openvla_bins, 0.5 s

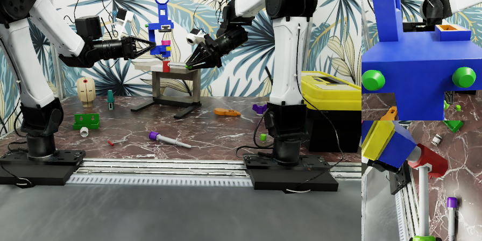R 32 -173 903, -85 52 -5, 23 46 86, 17. L -92 -234 903, 98 -13 13, 17 32 -93, 26. Camera 354, 0 -95 -32

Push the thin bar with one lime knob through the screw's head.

116 125 135 129 126 127 36 128 128 128 128 127 127 0
